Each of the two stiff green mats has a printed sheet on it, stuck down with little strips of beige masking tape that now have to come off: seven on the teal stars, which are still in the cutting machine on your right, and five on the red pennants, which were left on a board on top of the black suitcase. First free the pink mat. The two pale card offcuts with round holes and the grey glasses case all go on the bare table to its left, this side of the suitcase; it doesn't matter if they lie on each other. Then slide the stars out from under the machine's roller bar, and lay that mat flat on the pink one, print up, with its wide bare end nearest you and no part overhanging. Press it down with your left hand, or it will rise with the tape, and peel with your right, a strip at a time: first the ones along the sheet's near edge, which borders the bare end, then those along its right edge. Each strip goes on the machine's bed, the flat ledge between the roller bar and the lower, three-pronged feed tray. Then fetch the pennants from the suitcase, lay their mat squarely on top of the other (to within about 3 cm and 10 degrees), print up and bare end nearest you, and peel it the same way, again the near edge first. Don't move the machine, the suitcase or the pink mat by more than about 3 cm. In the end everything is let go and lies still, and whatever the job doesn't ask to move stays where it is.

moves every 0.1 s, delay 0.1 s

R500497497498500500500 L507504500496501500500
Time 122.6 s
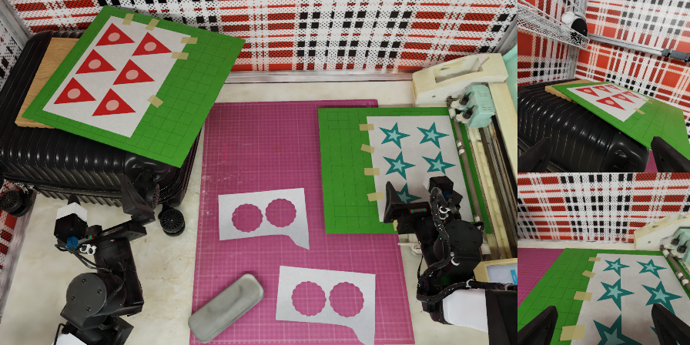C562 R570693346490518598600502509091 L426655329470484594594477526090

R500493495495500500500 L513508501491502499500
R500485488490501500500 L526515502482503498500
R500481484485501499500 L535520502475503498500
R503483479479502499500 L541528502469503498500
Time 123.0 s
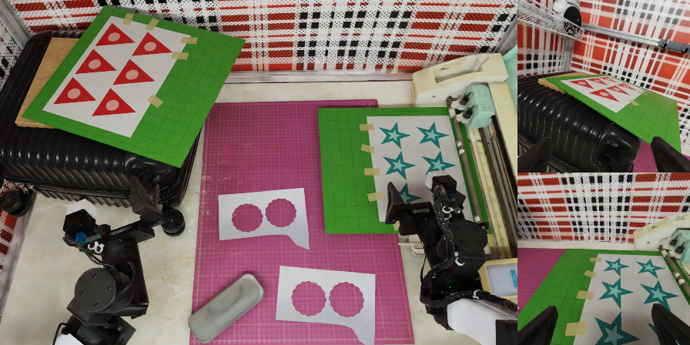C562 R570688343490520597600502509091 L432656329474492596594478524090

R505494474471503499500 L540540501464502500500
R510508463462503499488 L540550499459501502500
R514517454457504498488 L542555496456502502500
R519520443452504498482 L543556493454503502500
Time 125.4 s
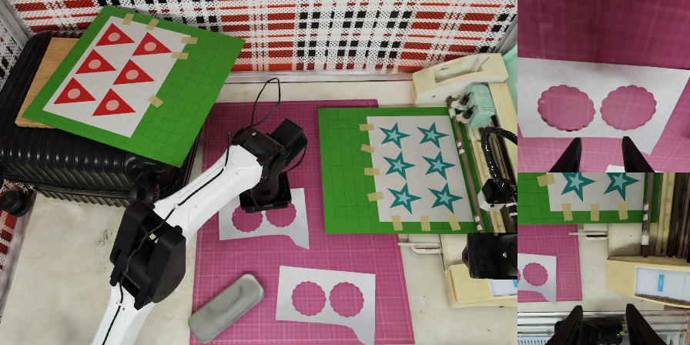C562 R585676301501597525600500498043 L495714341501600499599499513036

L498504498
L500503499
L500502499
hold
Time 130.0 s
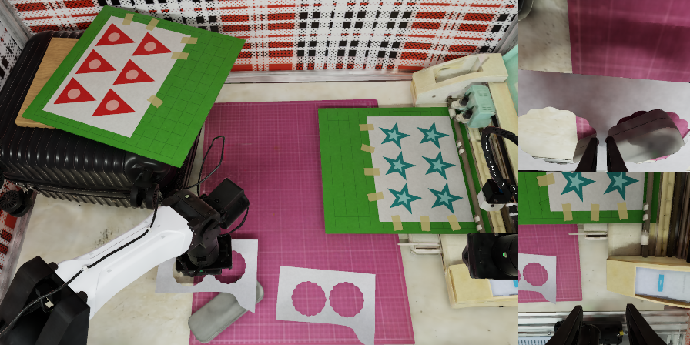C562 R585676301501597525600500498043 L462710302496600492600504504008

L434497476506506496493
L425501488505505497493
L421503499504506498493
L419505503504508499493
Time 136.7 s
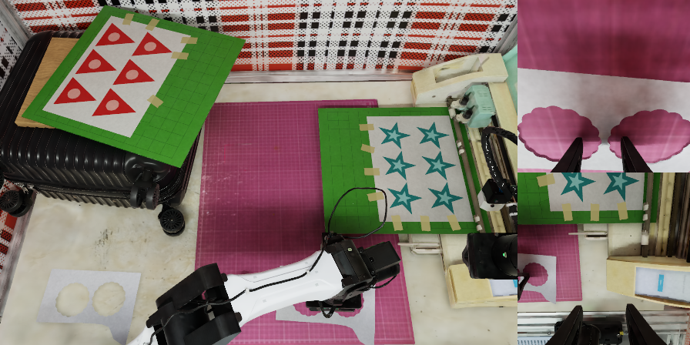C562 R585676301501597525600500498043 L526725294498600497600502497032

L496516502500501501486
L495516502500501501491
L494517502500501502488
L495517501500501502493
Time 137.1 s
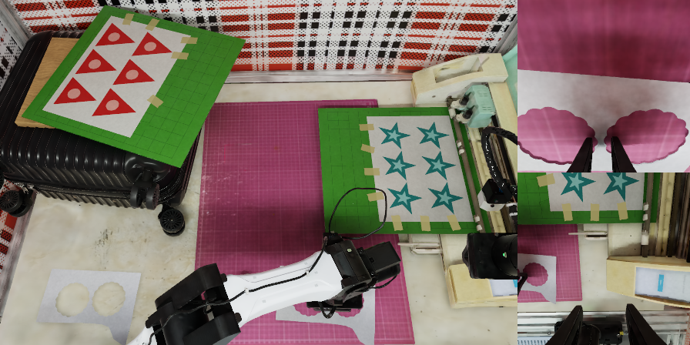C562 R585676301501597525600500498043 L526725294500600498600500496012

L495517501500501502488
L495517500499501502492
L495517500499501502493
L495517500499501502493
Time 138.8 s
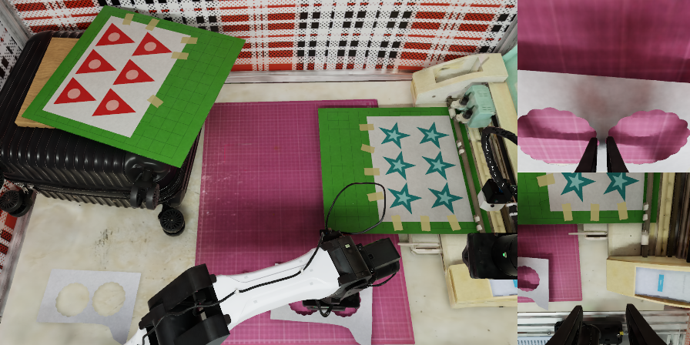C562 R585676301501597525600500498043 L520717293496600497600504496008

L414475506502499495493
L421486507503500493494
L424490506503501493493
L425490507504502493493
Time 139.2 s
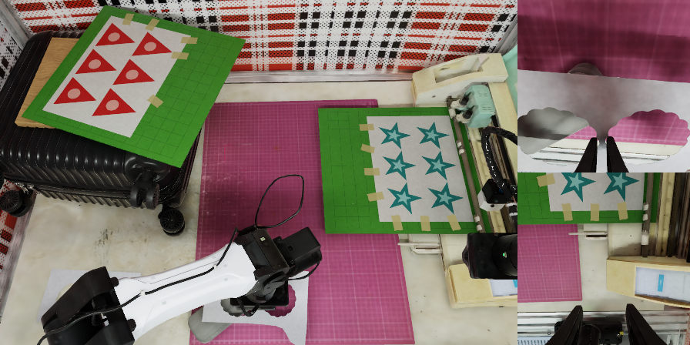C562 R585676301501597525600500498043 L487711292494600495600507501008

L425490507504503493493
L422492507504504494493
L420495506504505495493
L419497507503506496493
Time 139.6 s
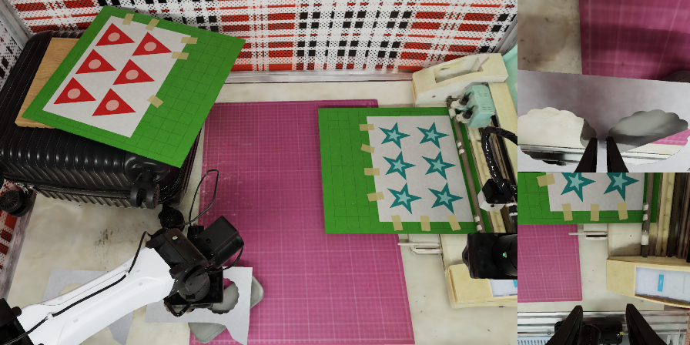C562 R585676301501597525600500498043 L456710293498600496600503506008

L419499506503508497493
L418500505502510498493
L417502503501512499493
L417503502501514499493
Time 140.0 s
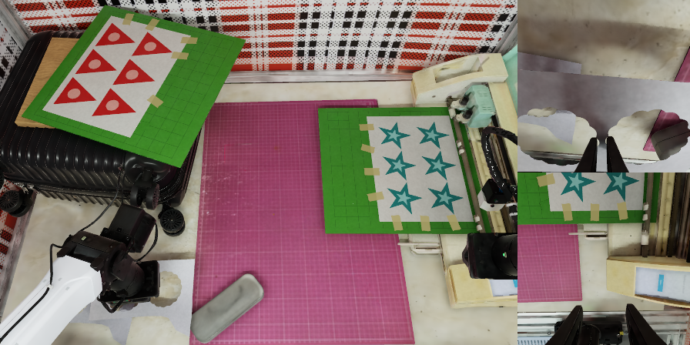C562 R585676301501597525600500498043 L430711296500600497599501511008

L418503503502515499493
L429509504502516499493
L439515508503516499493
L463519512505516500493
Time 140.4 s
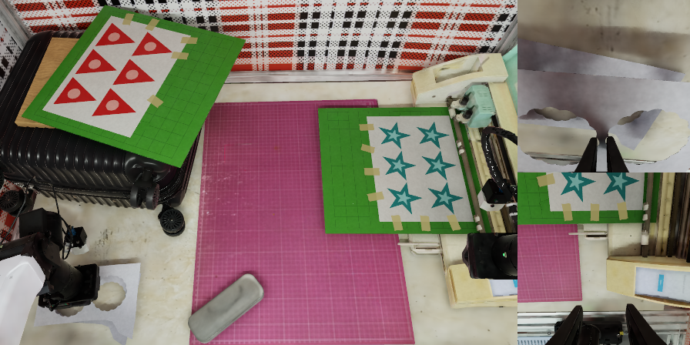C562 R585676301501597525600500498043 L404715294502600493599499512008

L480520515508513502493
L491516515509510503493
L496514510507506502493
L497507510506504501523
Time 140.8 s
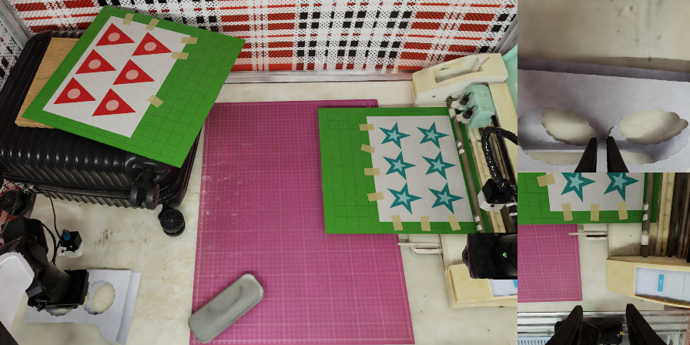C562 R585676301501597525600500498043 L397722295501600494600499502008

L497501509505502501523
L498498507505502501518
L499498505504501501500
L499498505504501501500
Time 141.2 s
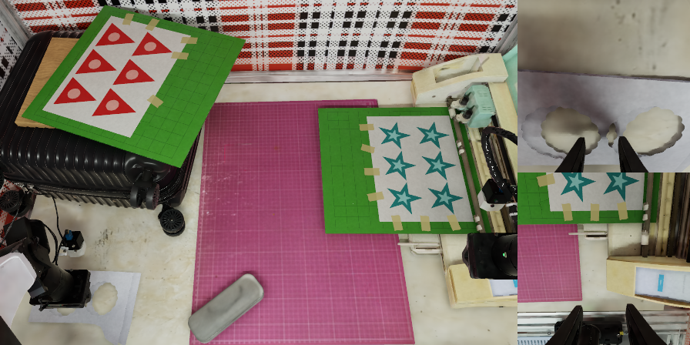C562 R585676301501597525600500498043 L397723296501600496600499500029

L499498504503501501500
L499497504503501500500
L500484503
L500471503
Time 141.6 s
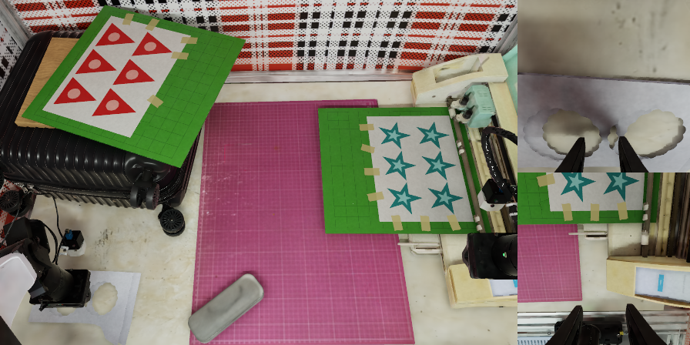C562 R585676301501597525600500498043 L396723296500600497600500499030

L525464501502503499500
L549463499502506498500
L577475492500508497500
L587486486498505496500
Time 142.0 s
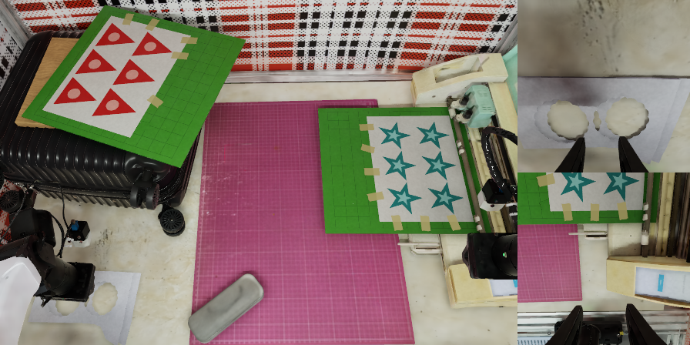C562 R585676301501597525600500498043 L405713299498600504599503490030

L590495483497502496500
L587498482497498496500
L585498485499498497500
L584496490500498497500
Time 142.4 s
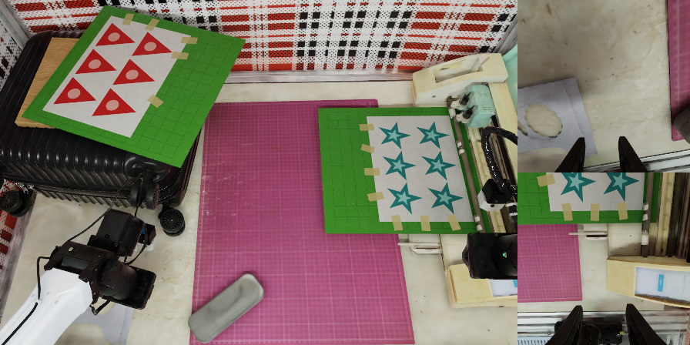C562 R585676301501597525600500498043 L439711294502600503595500469030

L584495496505509496524
L586493500510519493524
L570495499513530491539
L555496500514536491527
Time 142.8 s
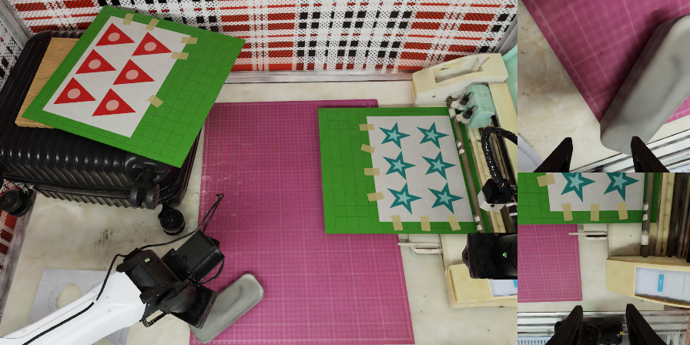C562 R585676301501597525600500498043 L462711290506600505587497451059

L536496504513532493525
L526498505511527495511
L515499505508517498506
L508500504506510499500
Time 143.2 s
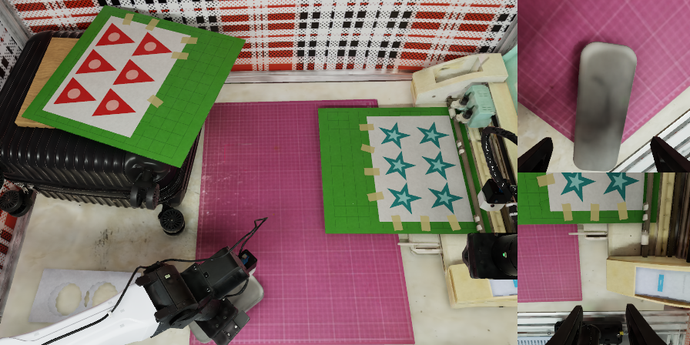C562 R585676301501597525600500498043 L474710289516598511568497427089

L504501504504505500500
L502501504503502500500
L502500504
L502500503
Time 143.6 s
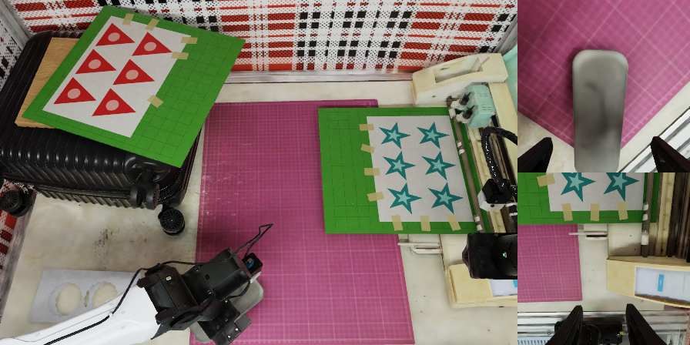C562 R585676301501597525600500498043 L475710289518598512564498423090

L501500502
hold
hold
hold
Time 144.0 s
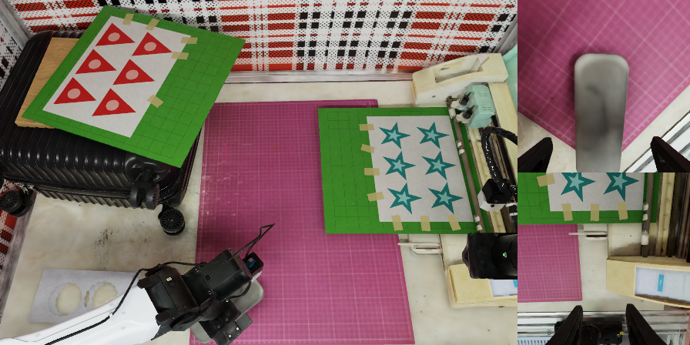C562 R585676301501597525600500498043 L475710290518597514563500423090

hold
hold
L500510501499501500500
L501520502
L501531502499503500500
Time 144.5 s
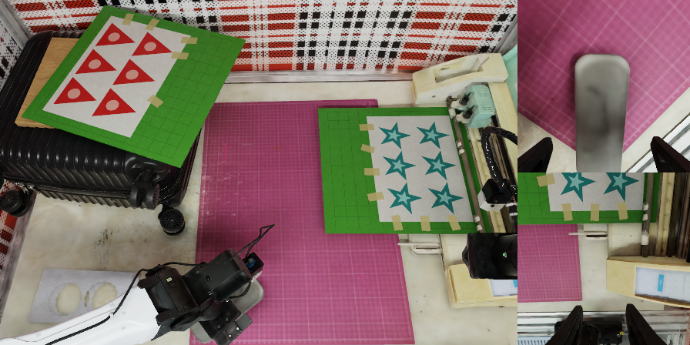C562 R585676301501597525600500498043 L475711290518597514563500422090

L503535504500503500500
L506526505501503498500
L508515507501502496500
L508505507502501496493
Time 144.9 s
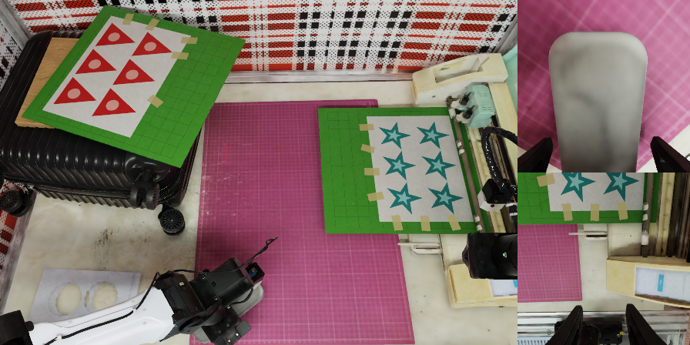C562 R585676301501597525600500498043 L474722289515598512560501420090

L506502506501500496493
L504503503500500498491
L501504501499500499495
L501504501499500499467
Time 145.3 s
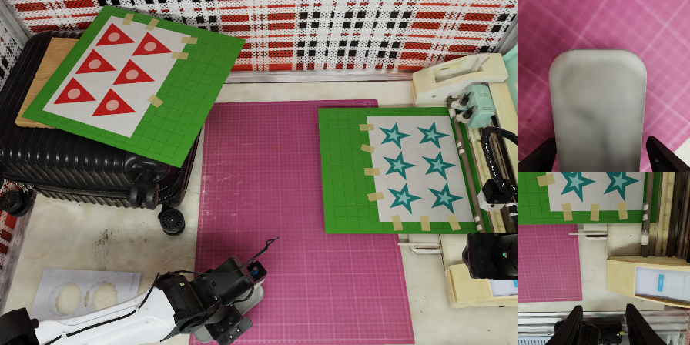C562 R585676301501597525600500498043 L476723290518597514560501420080

L500503500499499499469
L500502501499499500483
L500502500498499500490
L500502500498500500490
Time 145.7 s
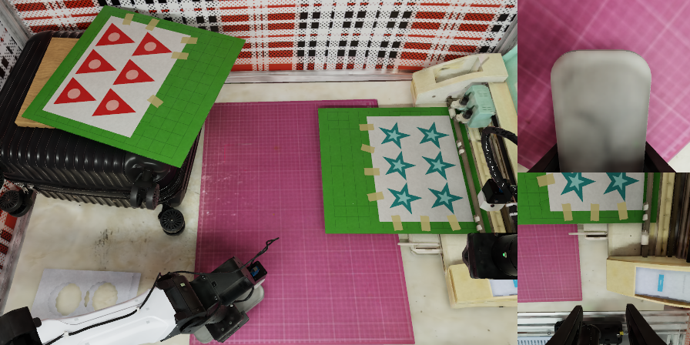C562 R585676301501597525600500498043 L476723291518597515560501420059

L500502500498499500490
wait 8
L499490500
L500478501
L496468505499485500490
L495459511500470499490
L491466516501454498490
L485478519501443499490
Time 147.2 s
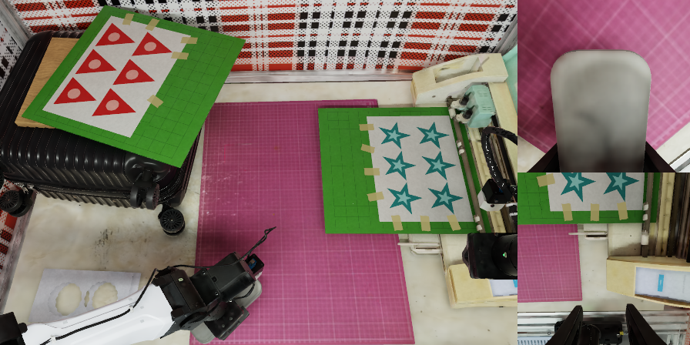C562 R585676301501597525600500498043 L475715292515598516574500432060

L466490520501438500490
L451495520501436501490
L433495517502451501490
L420495510502467501490
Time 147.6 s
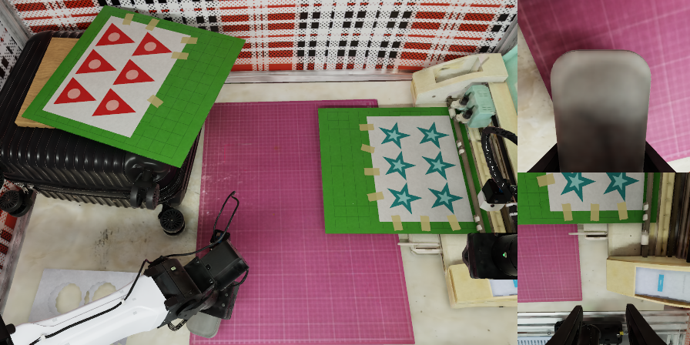C562 R585676301501597525600500498043 L464715299504598520599499484060

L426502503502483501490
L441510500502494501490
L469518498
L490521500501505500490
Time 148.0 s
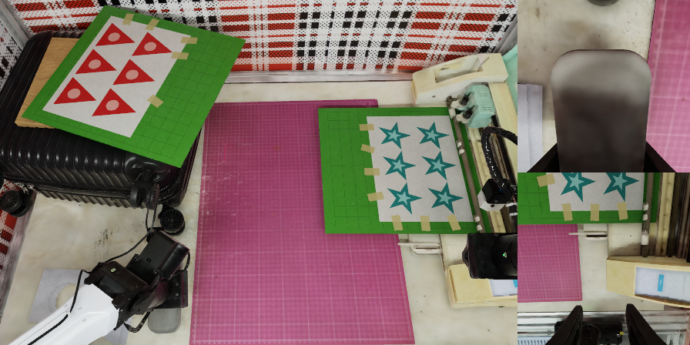C562 R585676301501597525600500498043 L440719298497598520600502504059

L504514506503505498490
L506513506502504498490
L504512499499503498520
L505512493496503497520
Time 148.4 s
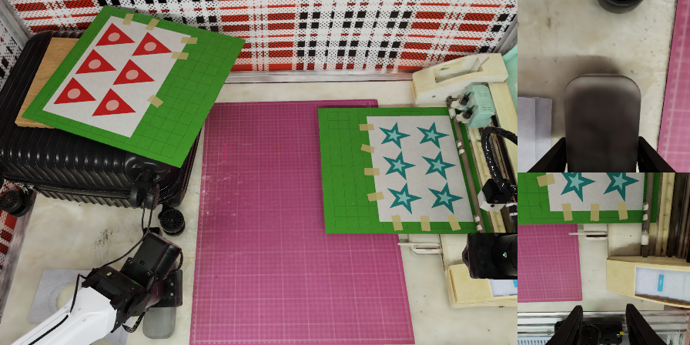C562 R585676301501597525600500498043 L441721302498596527600502502063

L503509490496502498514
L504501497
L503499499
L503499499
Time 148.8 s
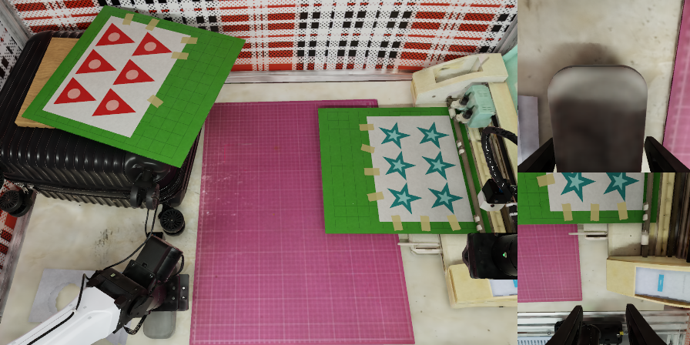C562 R585676301501597525600500498043 L441724299499597523600501500078

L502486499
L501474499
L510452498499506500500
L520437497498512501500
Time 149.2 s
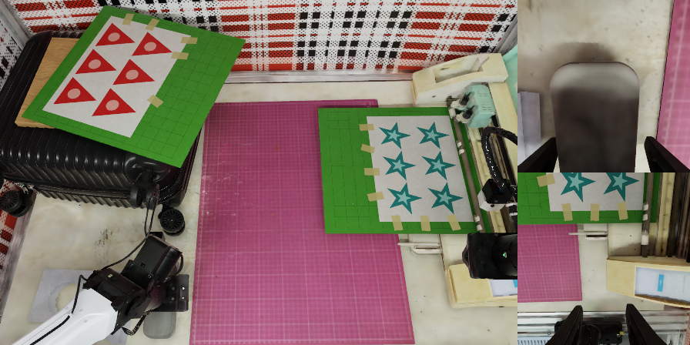C562 R585676301501597525600500498043 L442718300501597524600500499078

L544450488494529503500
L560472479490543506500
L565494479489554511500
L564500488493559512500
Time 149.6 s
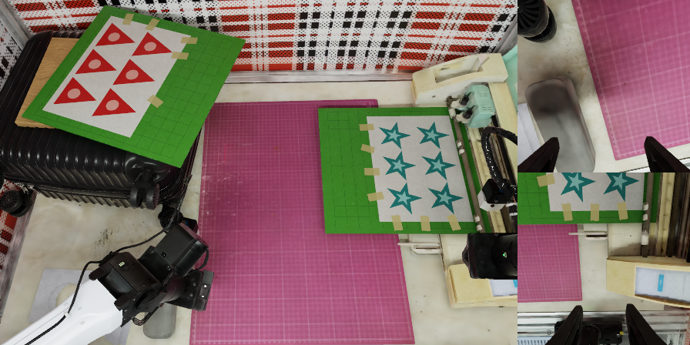C562 R585676301501597525600500498043 L459705298507598520594500467078

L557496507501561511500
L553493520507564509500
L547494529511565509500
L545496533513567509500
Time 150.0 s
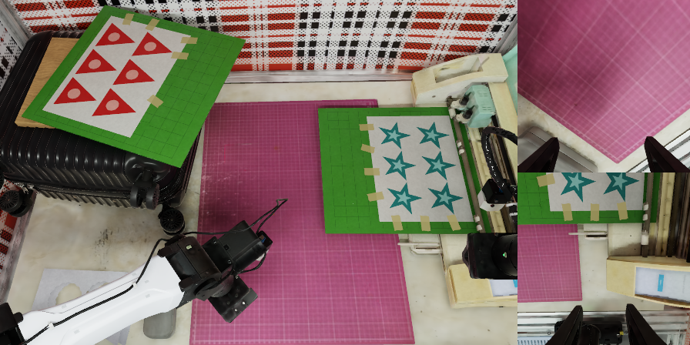C562 R585676301501597525600500498043 L478706299507599514558507419078

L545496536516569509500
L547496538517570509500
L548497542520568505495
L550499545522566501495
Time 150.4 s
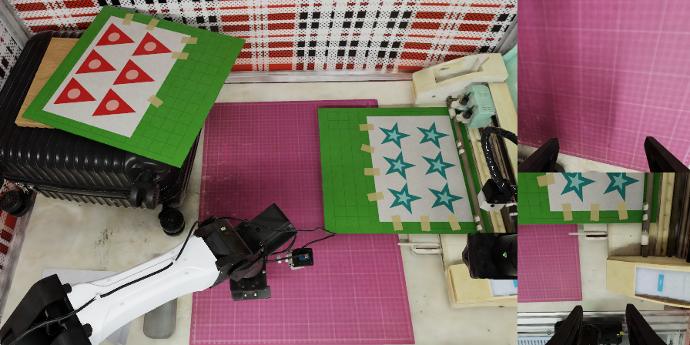C562 R585676301501597525600500498043 L492706309511597519497520402077

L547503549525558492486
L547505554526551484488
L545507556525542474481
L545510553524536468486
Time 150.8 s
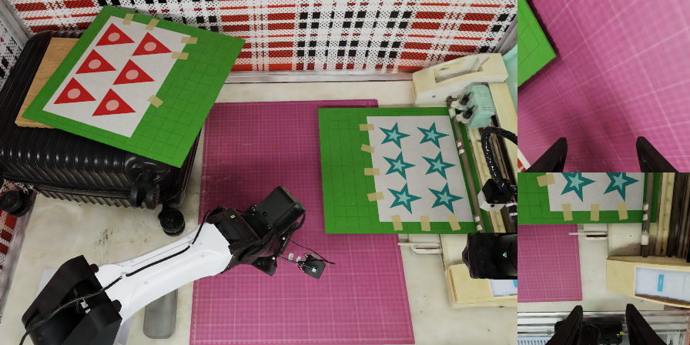C562 R585676301501597525600500498043 L503709323530591529450541424060

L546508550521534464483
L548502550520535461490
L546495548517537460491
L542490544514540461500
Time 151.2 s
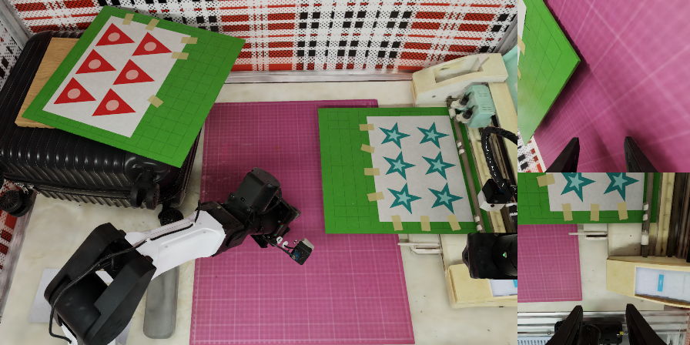C562 R585676301501597525600500498043 L511719338562574527446565446039

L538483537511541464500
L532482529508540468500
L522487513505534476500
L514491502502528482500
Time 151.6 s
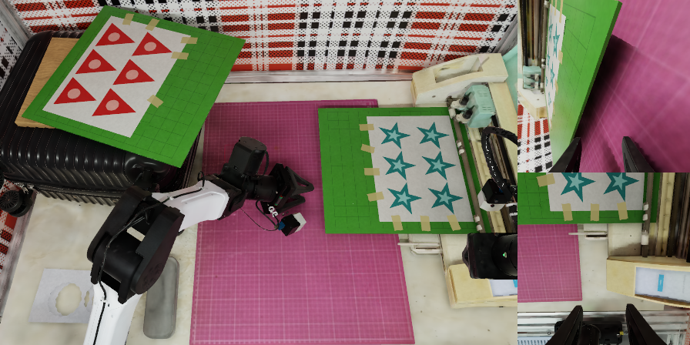C562 R585676301501597525600500498043 L521718355589546506457586473036

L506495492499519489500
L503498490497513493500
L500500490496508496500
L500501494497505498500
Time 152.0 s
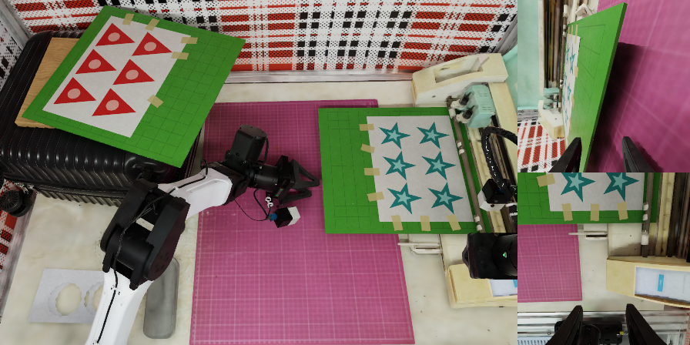C562 R585676301501597525600500498043 L523717354592539495461590480036

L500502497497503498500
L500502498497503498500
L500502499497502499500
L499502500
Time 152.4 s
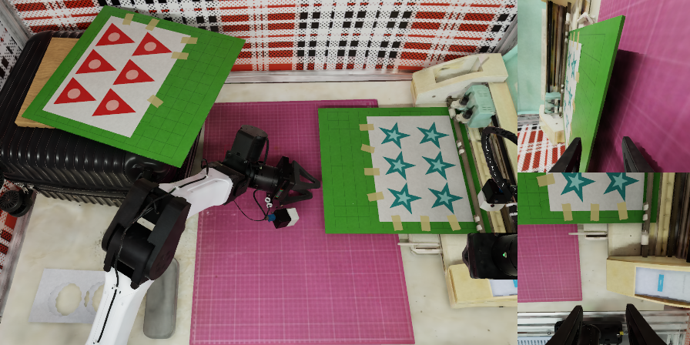C562 R585676301501597525600500498043 L524717353592537491462590480036

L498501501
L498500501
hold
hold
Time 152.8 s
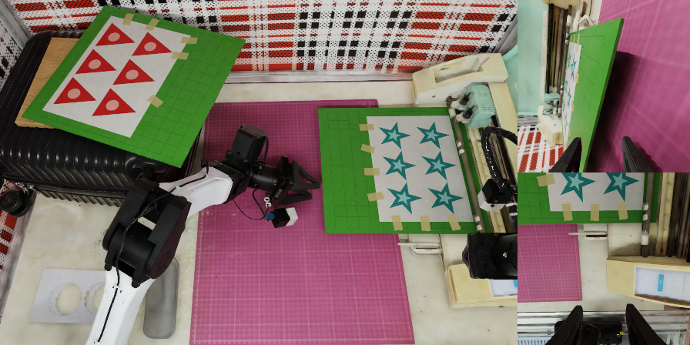C562 R585676301501597525600500498043 L523717353592537490462590479036

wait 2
L508500499502500500500
L516500498504501500500
L524500498506502499500
L530500498508502499500
L532501497509502499500
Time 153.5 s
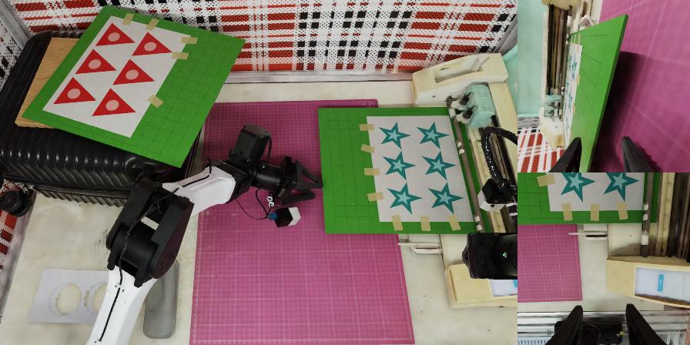C562 R585676301501597525600500498043 L526717353593536489462591481036

L530501499509501500500
L522500502507499500500
L514500504506498500500
L507500505505497501464
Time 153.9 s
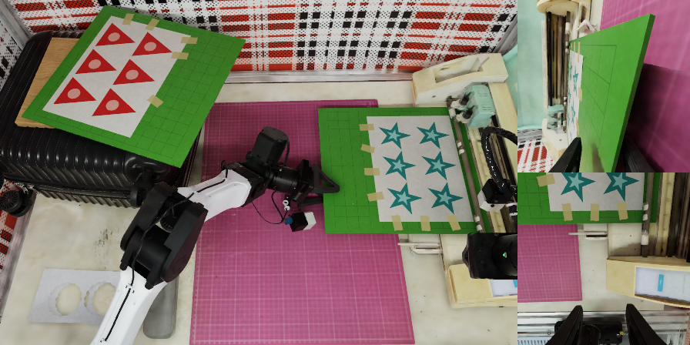C562 R585676301501597525600500498043 L535717350592536487463592488036

L505500505504497501464
L505500505503498500485
L500512500496495505490
L498520498491494509492
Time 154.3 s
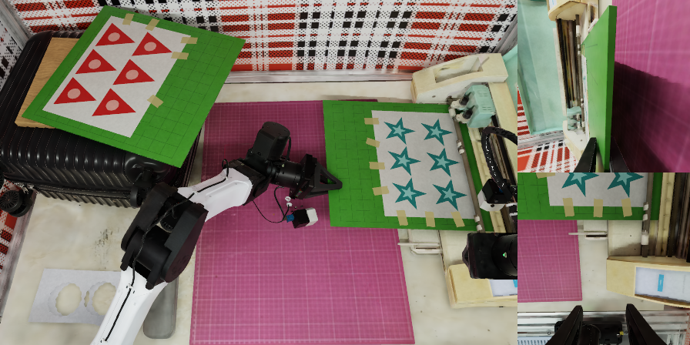C562 R585676301501597525600500498043 L537711352595529488470595500009

L497521498491494509493
L497521498491494509493
L489517497493494505493
L481514496494495502493
L471510495496496498493
